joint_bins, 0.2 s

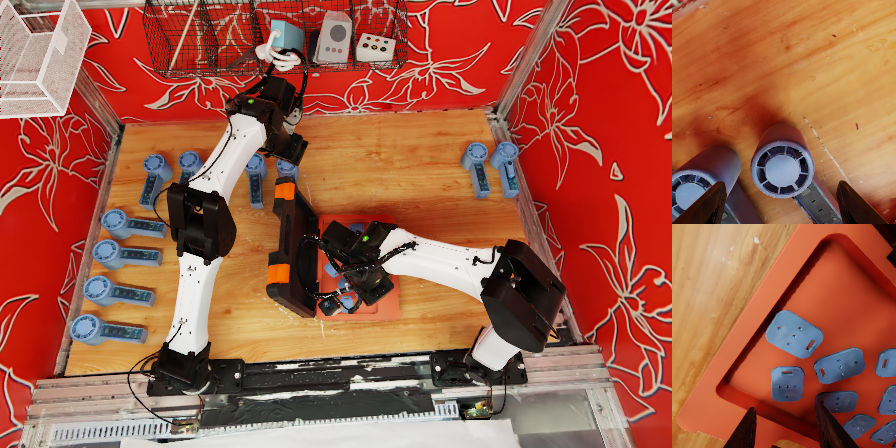R joints 55 97 64 -57 0 -70, 168 -66 54, 1 0 -100, 82 57 0, 41. L joints -21 139 136 -67 -2 5, 518 117 107, 34 -9 -94, -41 -91 -6, 77. Camera -103 5 888, 47 -1 -88, -3 -100 0

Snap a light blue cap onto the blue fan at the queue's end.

127 130 126 133 128 130 105 128 128 123 135 128 126 205
